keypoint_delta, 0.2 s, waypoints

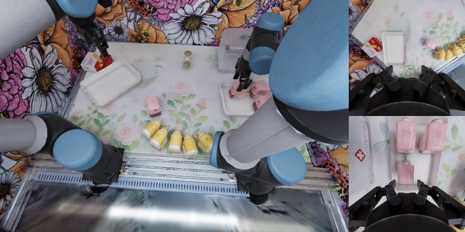R 297 590 488, 0 100 -1, 2 -1 -100, 64. L -264 385 469, -3 100 -1, 70 1 -71, 85. Camera 689, 0 88 47, 100 0 0

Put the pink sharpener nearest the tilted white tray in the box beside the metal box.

R464471492490499505513500498 L500500500
